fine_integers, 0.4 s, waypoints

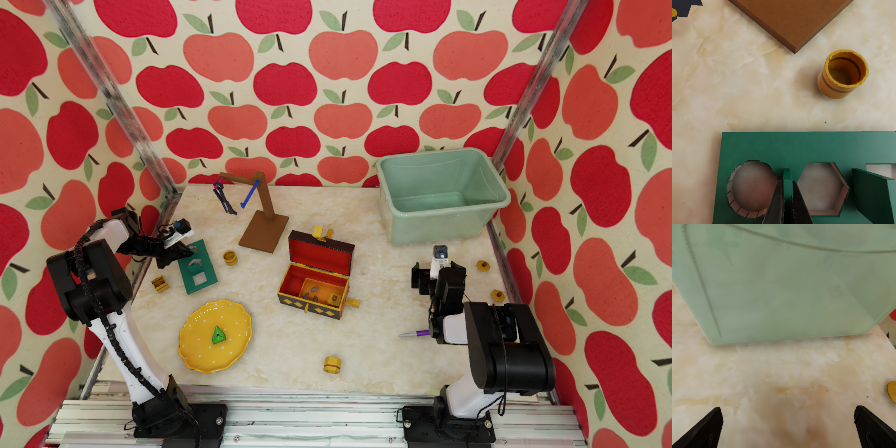R 380 -329 78, 91 -11 -40, -6 -99 13, 93. L 438 404 50, 31 -56 -77, -87 -49 0, 5. Camera -87 -64 885, 61 2 -79, 1 -100 -1
38048,-32876,7806,25148,376,16303,9320,43751,40406,5039,23037,-13466,8307,486

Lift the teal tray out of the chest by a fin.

36705,-30370,6992,26332,2624,15939,3762,43636,40478,5108,23093,-13498,8153,3134
